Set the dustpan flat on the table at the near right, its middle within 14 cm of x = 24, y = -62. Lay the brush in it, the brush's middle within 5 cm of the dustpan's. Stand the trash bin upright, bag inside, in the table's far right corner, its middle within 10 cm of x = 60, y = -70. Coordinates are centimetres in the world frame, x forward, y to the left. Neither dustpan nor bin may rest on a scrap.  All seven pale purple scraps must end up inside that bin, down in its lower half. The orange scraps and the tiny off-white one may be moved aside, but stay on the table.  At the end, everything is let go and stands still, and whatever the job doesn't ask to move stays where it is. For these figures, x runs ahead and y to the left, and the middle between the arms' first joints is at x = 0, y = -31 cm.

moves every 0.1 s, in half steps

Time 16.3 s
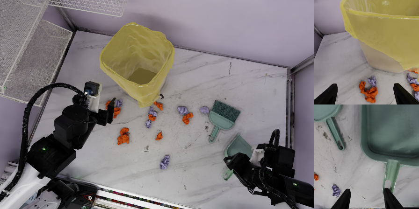C575 R568672237480596521568529433049 L449641296521552583592517466077

R509486553507498480500 L554456485485508508495
R512484547510498481500 L540462486489506505500
R512482547510498481495 L535464485489504507495
R512482549510498481495 L539468482488504509500
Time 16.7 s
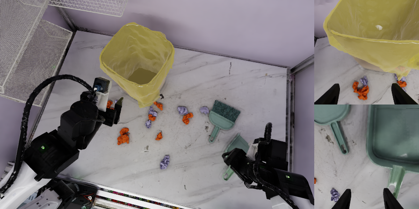C575 R567672241485597520572525435047 L458634295525556579590517460071

R508484556510496481500 L553456483486508510500
R510484549510498483500 L540464486489506507500
R510484549510500483500 L534468489489504507500
R509482551510498481500 L540472488487506507500
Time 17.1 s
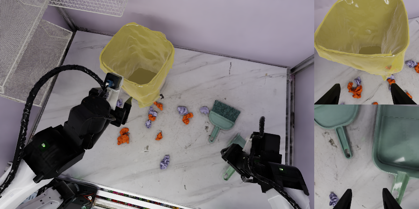C575 R566672245489597520575521438045 L467626293529560575587516454070

R506482558510496481500 L557462490485510508500
R504484567511494477500 L564462499485512508493
R503484571510494475500 L564468507483514508493
R502484576512494472500 L562486518482516509493
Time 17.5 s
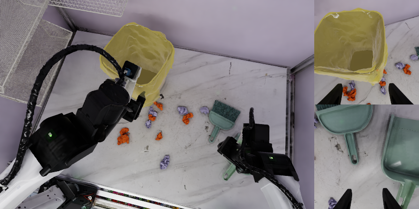C575 R564673252495598519580515443045 L479618296533563571584515448063

R503482578512494472500 L564498525482518509500
R506482575512494474500 L557510529482518511495
R507482568513496476500 L547514530484518510500
R509482560513496478500 L535514526486516510500
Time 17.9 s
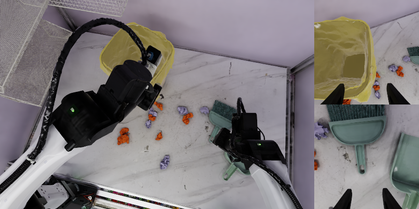C575 R563673260503598520585508447045 L490617302537568563579512440058

R510480547512498483500 L516512515490512509500
R509478545513500485500 L509510512491510506500
R509478543511500485500 L509510510493508506500
R506480542511498485500 L512508516495508505500
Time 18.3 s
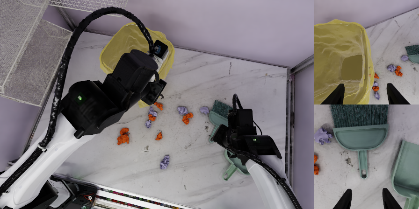C575 R563673263507598520586505449045 L494618305539570560577511437058

R506482540511498487500 L511512518495506505500
R507482535509498487500 L508514515493506506500
R507480537511498487500 L506510515495506505500
R506480540511498487500 L505508513495506505500
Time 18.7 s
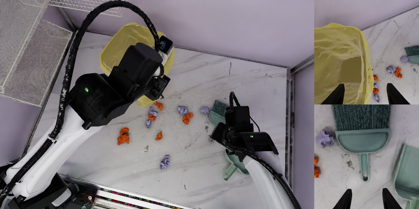C575 R562674265509598520586503450045 L496619308539571558576511435058

R505480536511498487500 L505508511495506505500
R506480533510498489500 L502510508495504505500
R508480531510500491500 L497512503495504505500
R507478529510500491500 L494512501495502505500
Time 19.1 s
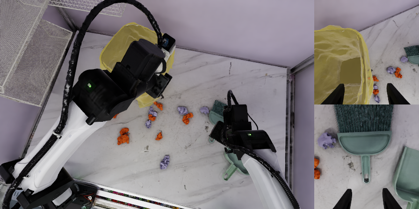C575 R562674266510597521587502450045 L497619309540572557575511434058

R507480527510500491500 L494508501
R508480525510500491500 L497506503
R506480525510500491500 L497508503
R505484521509500494500 L496508501
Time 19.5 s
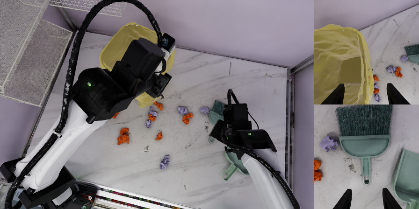C575 R562672268512597523587501451045 L497619309539573556574511434058

R504488516507500496500 L496506501
R504496507
R501498504
hold
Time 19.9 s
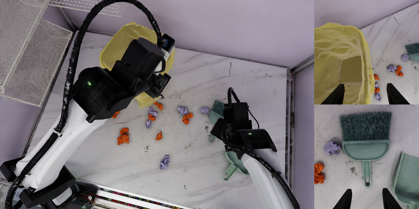C575 R563671269514596525587500450045 L496620309539574555574511434058

hold
hold
R500528498 L502516510501500498500
R500556498500498500500 L505534519
R501582496498496500500 L505544521
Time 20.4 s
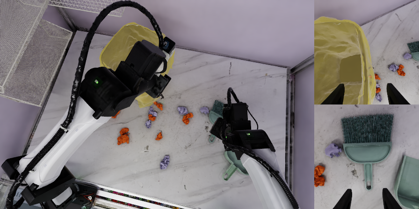C575 R563674270514595527587501451045 L496627311537576553574511433058

R501600489496496501500 L507524519507500494500
R503590497 L513504517512500489500
R503574505 L512496514512500489500
R502556508 L509488512512500489500
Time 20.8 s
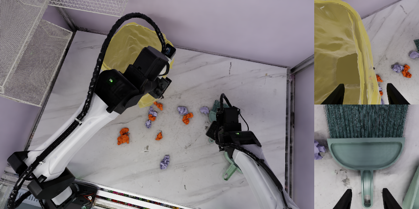C575 R563687270514596525588500452045 L498636313535578552574511433058

R501546504 L507484513513500486500
R501532496 L504476509512500489500
R502524491 L501474504510500489500
R501518487 L500476502508500492500
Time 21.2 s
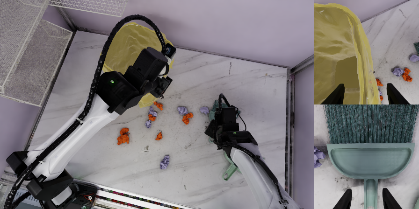C575 R563690272514595528588501453045 L499637315537575554574511433058

R502518483 L498478500507500494500
R501518481494500501490 L498478499505498495490
R503518479492500502490 L497478497505500495490
R500516482494500501481 L495480497505498495481
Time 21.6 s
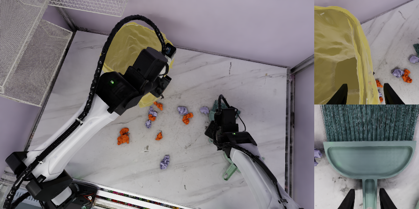C575 R563691271514595527588501453033 L499636315538575555574511433046

R500510490496500501481 L495480497505498497481
R500506494496500501481 L498482500503498497481
R500502498499500502485 L500484502503498497481
R500502498499500502485 L500490502501498498482
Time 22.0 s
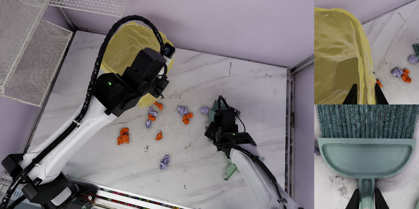C575 R563691270514596526588500453021 L498635314539574555574511433016

R500502498498500500490 L500490502502498500485
R501502498498500500490 L500490502502500500489
R501502498498500500490 L500492500502500500493
L500492500502500500495
